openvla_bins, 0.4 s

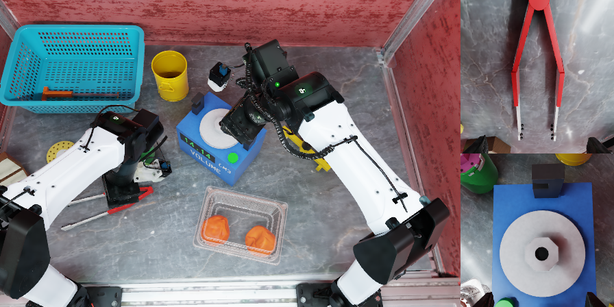R 9 -76 717, -46 6 88, 59 -72 36, 59. L -268 85 779, -38 47 80, 34 87 -35, 67. Camera 851, 6 -39 -92

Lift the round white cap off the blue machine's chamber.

127 128 128 128 128 128 170 128 128 128 128 128 128 192
